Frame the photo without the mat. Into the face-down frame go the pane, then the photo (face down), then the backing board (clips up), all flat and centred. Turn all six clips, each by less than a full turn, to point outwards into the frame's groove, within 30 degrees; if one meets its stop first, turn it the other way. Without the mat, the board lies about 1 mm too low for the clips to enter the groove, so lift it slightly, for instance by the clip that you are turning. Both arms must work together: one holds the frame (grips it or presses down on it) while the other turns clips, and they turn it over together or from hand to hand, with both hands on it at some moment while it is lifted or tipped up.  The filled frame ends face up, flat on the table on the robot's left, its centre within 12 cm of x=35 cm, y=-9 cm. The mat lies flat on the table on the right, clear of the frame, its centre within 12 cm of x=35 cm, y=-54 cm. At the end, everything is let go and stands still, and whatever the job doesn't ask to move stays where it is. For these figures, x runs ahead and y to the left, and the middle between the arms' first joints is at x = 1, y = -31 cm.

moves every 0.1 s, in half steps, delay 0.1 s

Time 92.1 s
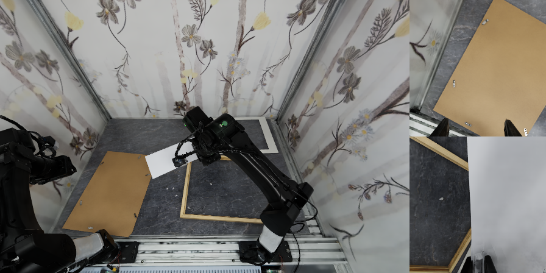C550 R502634337485593533458464583008 L373641322486593534592500538050

R580480523511534505493
R579482529515536507493
R576486530517536506493
R569488527515532505493
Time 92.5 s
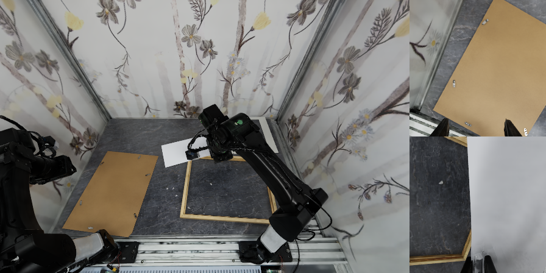C550 R514636340491593536474463589008 L373641322486593534592500538050

R560486527517532506493
R548488524517528506493
R543490522515526505493
R538486522515522505493
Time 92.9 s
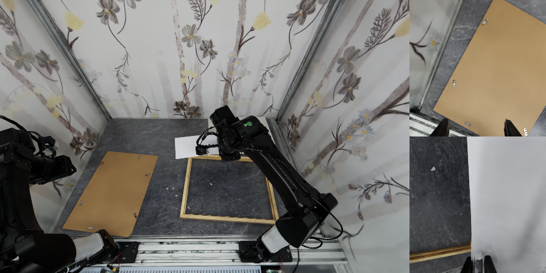C550 R524638343497592539488461591008 L373641322486593534592500538050

R531482518515518505493
R523480513515514505493
R519480511514512502493
R519480511514512502493
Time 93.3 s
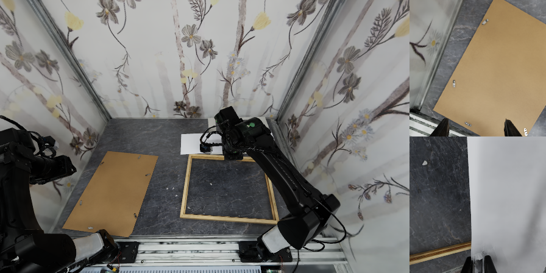C550 R527640345500591540495460591008 L373641322486593534592500538050

R521482512514512502493
R524484511514514504493
R524482511514514504493
R520478509514510504493
